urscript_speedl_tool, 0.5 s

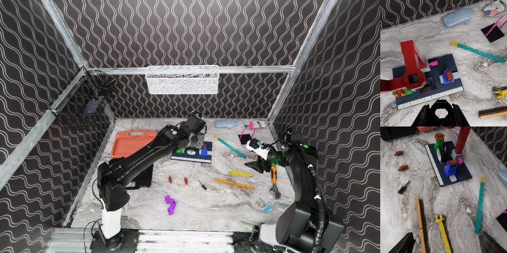R 252 646 375, -64 64 43, 46 -12 88, 74. L 16 624 474, 27 74 61, 93 -2 -38, 29. Camera 870, -2 75 66, 100 3 0

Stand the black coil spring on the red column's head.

speedl(in_tool([0.000, 0.000, 0.000, 0.00, 0.00, 0.00]), a=5) # right
rq_move(54) # right
speedl(in_tool([0.049, -0.038, 0.041, 0.16, 0.06, -0.19]), a=5) # left
rq_move(255) # left
